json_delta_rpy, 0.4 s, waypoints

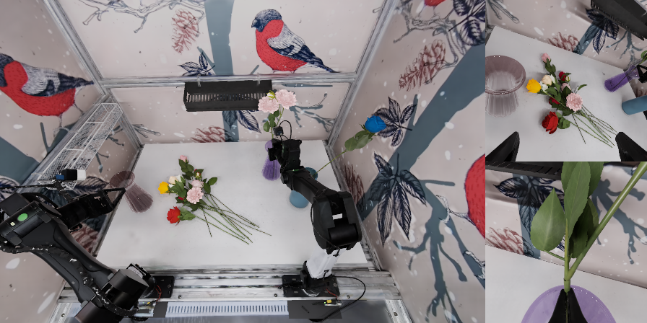R 523 -202 240, 96 22 -19, 25 -96 11, 4. L 205 347 336, 82 -33 -47, -9 -88 46, 94. Camera -120 -74 871, 64 1 -77, -1 -100 -2

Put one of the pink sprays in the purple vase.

{"right": {"position": {"x": -1.4, "y": -1.8, "z": 1.7}, "rotation": {"roll": -0.2, "pitch": -0.2, "yaw": 0.0}, "grip": 0.00}, "left": {"position": {"x": 0.0, "y": -0.2, "z": 0.3}, "rotation": {"roll": 0.0, "pitch": -0.1, "yaw": -0.1}}}
